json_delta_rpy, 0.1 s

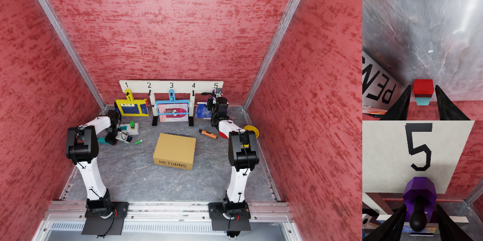R 592 -272 228, 98 0 -18, 0 -100 0, 54. L 396 379 23, 4 24 -97, -99 12 -1, 48. Camera -125 -63 881, 63 0 -77, 1 -100 0

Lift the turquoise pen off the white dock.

{"right": {"position": {"x": -14.1, "y": -0.2, "z": 0.4}, "grip": 0.58}, "left": {"grip": 0.51}}
